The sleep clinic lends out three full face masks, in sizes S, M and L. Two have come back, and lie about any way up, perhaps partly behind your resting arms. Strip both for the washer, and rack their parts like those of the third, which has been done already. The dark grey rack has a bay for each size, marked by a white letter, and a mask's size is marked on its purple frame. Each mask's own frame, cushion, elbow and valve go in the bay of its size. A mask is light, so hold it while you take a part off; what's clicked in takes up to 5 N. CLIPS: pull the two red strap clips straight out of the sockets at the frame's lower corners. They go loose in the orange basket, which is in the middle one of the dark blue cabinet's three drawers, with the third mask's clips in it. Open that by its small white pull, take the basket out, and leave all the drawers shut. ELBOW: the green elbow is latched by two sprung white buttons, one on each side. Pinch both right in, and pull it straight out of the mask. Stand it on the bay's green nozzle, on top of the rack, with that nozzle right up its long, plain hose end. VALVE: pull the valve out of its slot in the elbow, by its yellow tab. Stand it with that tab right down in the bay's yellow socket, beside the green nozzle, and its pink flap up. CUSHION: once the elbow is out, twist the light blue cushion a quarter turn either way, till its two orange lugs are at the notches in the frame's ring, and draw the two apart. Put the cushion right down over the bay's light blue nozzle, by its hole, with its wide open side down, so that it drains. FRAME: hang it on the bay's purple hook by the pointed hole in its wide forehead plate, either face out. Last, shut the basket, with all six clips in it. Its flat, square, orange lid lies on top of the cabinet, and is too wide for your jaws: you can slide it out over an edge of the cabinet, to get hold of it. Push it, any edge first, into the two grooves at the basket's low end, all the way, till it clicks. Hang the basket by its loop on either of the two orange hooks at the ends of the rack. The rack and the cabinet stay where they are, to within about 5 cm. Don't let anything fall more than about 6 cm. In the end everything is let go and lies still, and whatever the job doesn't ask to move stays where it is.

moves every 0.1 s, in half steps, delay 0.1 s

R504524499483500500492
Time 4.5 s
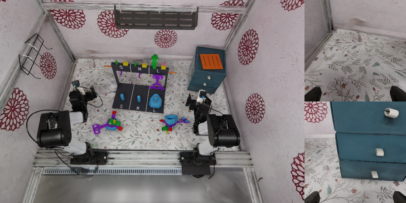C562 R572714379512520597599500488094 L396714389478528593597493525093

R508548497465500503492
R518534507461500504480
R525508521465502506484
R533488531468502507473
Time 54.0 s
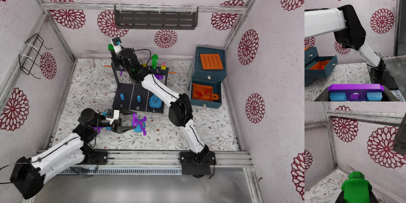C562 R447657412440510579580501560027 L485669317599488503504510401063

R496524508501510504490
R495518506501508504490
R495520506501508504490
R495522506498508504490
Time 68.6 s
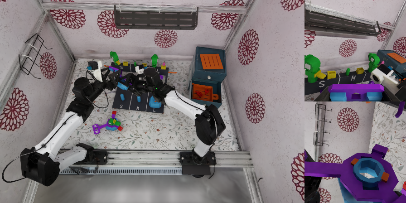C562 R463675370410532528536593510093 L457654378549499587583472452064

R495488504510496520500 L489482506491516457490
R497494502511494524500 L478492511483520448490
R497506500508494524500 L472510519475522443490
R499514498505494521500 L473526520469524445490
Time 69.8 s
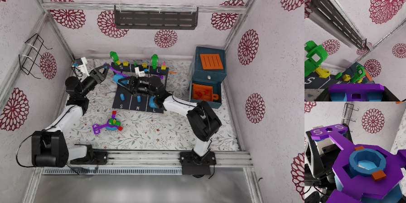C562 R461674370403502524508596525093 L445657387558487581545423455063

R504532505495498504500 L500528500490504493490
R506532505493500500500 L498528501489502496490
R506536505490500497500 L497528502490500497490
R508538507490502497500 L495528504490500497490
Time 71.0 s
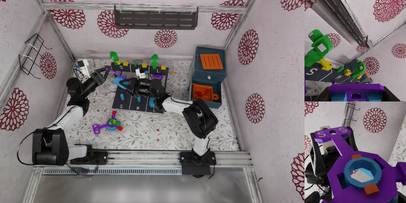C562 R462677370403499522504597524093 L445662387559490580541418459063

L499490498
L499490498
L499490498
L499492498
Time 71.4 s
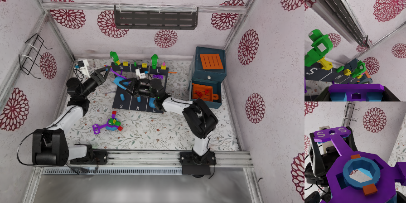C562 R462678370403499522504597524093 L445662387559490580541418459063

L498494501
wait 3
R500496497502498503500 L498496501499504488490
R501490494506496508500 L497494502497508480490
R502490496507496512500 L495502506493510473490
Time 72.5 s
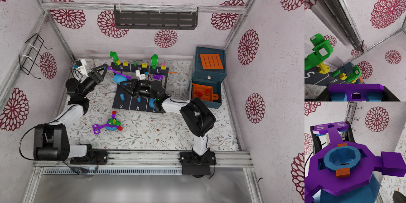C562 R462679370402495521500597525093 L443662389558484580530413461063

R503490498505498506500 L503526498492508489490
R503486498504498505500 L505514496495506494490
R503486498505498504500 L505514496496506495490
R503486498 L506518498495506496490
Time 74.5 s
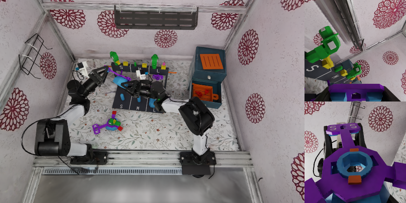C562 R462679370402493519498597525065 L443666389560486579525410465064

R500508500489506476490 L510480490518486541490
R501500502492508476490 L512470489521488542490
R502496503495508476490 L511466492522488543490
R502494503496508478490 L514462492522488543490
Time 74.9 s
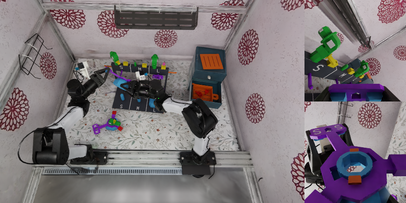C562 R462682369402504521508598517065 L444665387558492581542417462064

R502492503496508478490 L516462491525488544490
R504494502496508478490 L516464491525486544490
R505494504496508478490 L514466489525486544490
R505490504496510478490 L514464489524486542490
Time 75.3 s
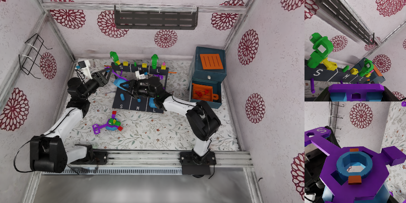C562 R462682369404514523517598513065 L447662385555495583557430458064

R506488501496508478490 L516460488525486544490
R507486502496510478490 L516460488525486544490
R507486502496510478490 L516462488525486544490
R508486501497508480490 L516464488524486542490
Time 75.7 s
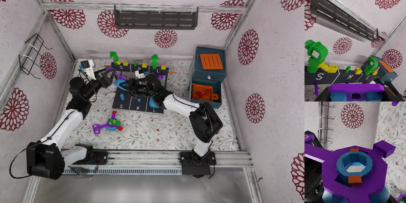C562 R462682369406524524527596508065 L451659383552497585571446455064

R508486501497508480490 L518464487525486541490
R506474501500506483490 L522462483525490537490
R501464502503506488490 L527458480524494532490
R501462502507504492490 L518460484518496521490
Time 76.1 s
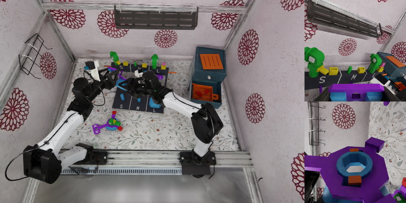C562 R462682369409534525536593503065 L454657380548499587581463455064

R503464500508504497490 L512466489514498512490
R503468500507502500490 L507470492510500507490
R504468502508502501490 L505472494508502504490
R504464502508502501490 L505470494510502503490
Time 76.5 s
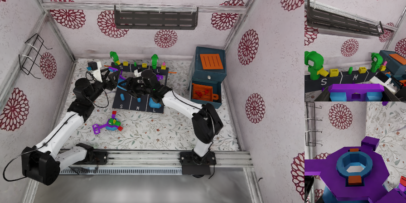C562 R462681369411537526539592502065 L456656380547499588584469455063

R503464500510502503490 L505468494510500503490
R503466500508502504490 L504470495508500501490
R503474500507502502490 L502478496506500501490
R500484503 L500490500
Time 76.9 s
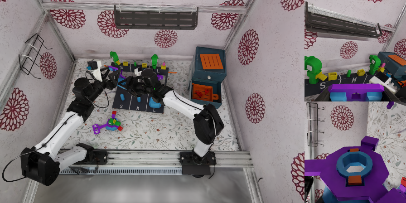C562 R462678369411536528539592504065 L456653379548497588584472453063

R498496501
L501508502
L501510502
L501510502
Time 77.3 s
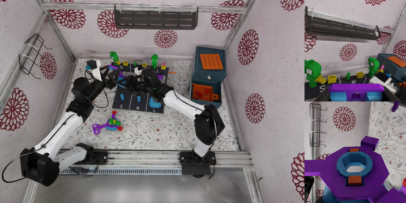C562 R462677369411535528538592505065 L456651379548495588584473453063

L501510502
L501508502
L501508502
L501508502
L501508502
R497506492497496500490 L500504503500500500490
R494508485496492501490 L500498503502500499490
R491510482496492501490 L500494503
R489510478494490499490 L497492502504500499490
R489512476494492499490 L497492502
R487512472494492499490 L497492502
R486514468494492499490 L498492504
R485516466494490499490 L498492504
R489514471496492501490 L500492503
R494514475496492501490 L500492500
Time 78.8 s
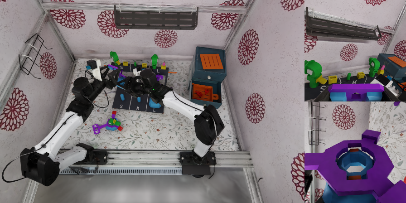C562 R461677367411536527539592506065 L456651379547495588584473453063

R498514484496494501490 L500490497
R500512487496496501490 L500490497
R500510487496496501490 L499492498
R500510487496496501490 L499496498
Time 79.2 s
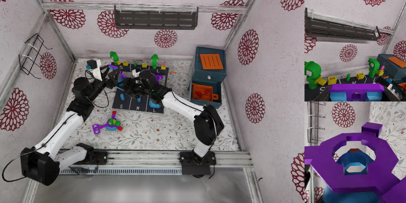C562 R460678366411537526539592506065 L457651379548494588584473452063

R499506488496496501490
R497500490497496502490
R498494491
R498496494
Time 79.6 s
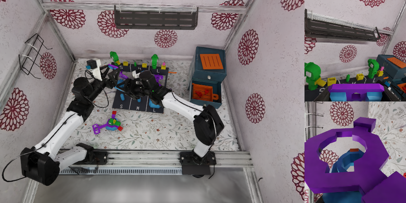C562 R460679365410537525539592505065 L457650379548493587584473452063

R500496497
hold
hold
hold
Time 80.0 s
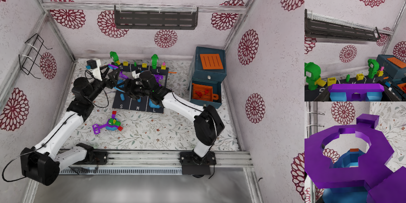C562 R460679365410536524538592505065 L457650379548493587584473452064

R522500489499500498490 L486526508496484508490
R542498479498498497490 L472552519494470515490
R567480476508500497490 L470592527488458524490
R579464476519502498490 L475624531483454530490
R583482501541510495490 L485638544482454533490
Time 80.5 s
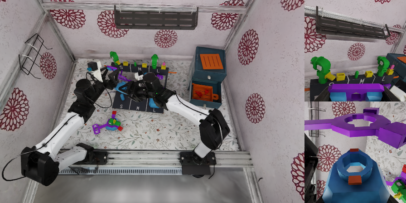C562 R466676360409535523538592506065 L454657381538498592590476462064

R574508520558514487490 L488642554482454533490
R540562547569516476490 L489648553482460533490
R510590567579518469490 L493656545481466534490
R502604576585518464490 L493622540486476528490
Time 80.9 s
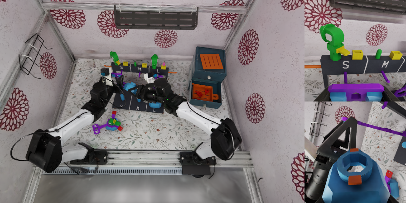C562 R477678360412533535543587526065 L454680388520514597597488481064

R504620579583522458490 L493580540493482520490
R513626565575520454490 L492532543501488512490
R521618552570520453490 L494504549505490506490
R523602538555516459490 L499490538505494504490
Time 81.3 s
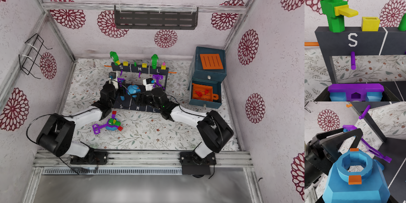C562 R478698367422534552560563549065 L454696393512523596599496489064

R523592528541512465490 L496484528507494502490
R515560524528510477490 L492492513505494504490
R510534520518508487490 L493500510501496504490
R505516516511506492490 L493502510501496504490
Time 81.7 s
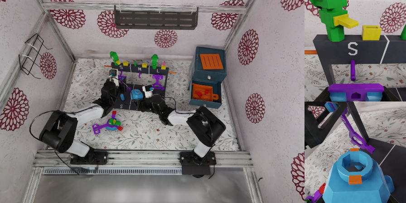C562 R480710368429536560570544557065 L455694396511521597599496490063

R504516515507506492490 L494504509499496506490
R506522511502506493490 L496504508499496506490
R506524511501504492490 L496500505
R503524508500504493490
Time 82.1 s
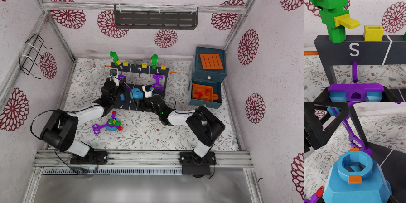C562 R480709369430533563571541558065 L454694397509521597600497491063

R504520505498502494490
R502510503
L500504500
L500504500
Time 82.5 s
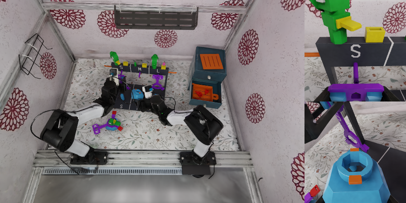C562 R481711370431535564572539557065 L454694398509520598600498492063

L502504499
L502504499
L500504500
hold
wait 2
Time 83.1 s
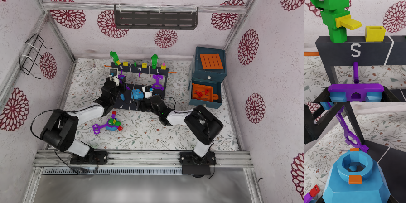C562 R481712370431535564573539557065 L454694398508521597600499492063

hold
hold
hold
hold
R498496501
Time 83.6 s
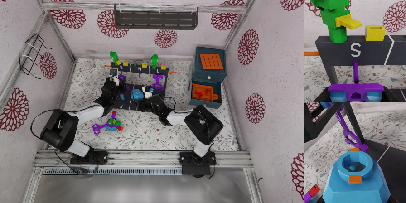C562 R481712370432536563573539557065 L454694398508521597600499492063

R498496501
R498496501 L505502506
R497496500 L508506514498498501490
R498496501 L505504521
R498496501 L502502523
L498502521
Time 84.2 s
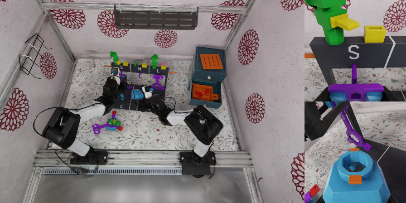C562 R481712370431536563573539557065 L455695400508522597600499492063

L498504521
L500506520
L504506519
L504504519
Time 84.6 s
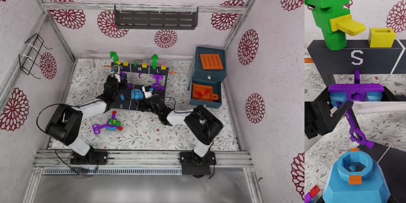C562 R481712370431536563573539557065 L454696404506523597600499494063

L504502522503500500490
L502498516
L502496509
L500496503
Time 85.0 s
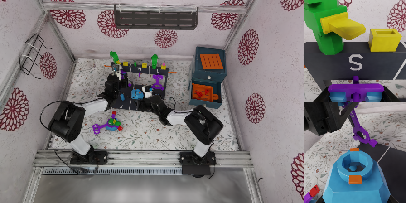C562 R481712370431536563573539557065 L455697407507523597600499493063

L498496501
L498496501
L498496501
hold
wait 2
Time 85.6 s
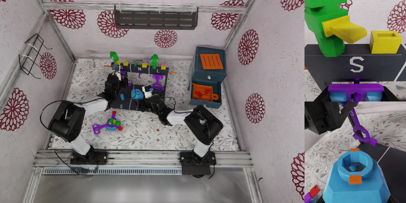C562 R481712370431536563573539557065 L454696407507522597600499493063

hold
hold
L500504497
L500504497
